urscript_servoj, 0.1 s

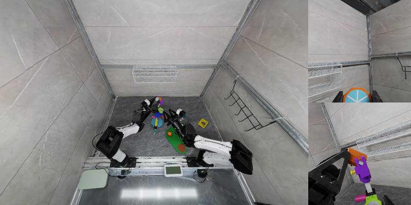R joints 55 68 31 54 22 14, 267 -36 346, 82 51 27, 57 -75 -32, 60. L joints -32 89 43 78 14 -4, 342 42 392, 57 -64 52, -73 -69 -5, 33. Camera -122 65 910, 65 -1 -76, -1 -100 0
servoj([0.9542, 1.1881, 0.5402, 0.9356, 0.3800, 0.2360]) # right
rq_move(95) # right
servoj([-0.5656, 1.5508, 0.7499, 1.3626, 0.2457, -0.0783]) # left
rq_move(166) # left

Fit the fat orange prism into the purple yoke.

rq_move(93) # right
servoj([-0.5660, 1.5598, 0.7364, 1.4076, 0.2437, -0.0958]) # left
rq_move(255) # left
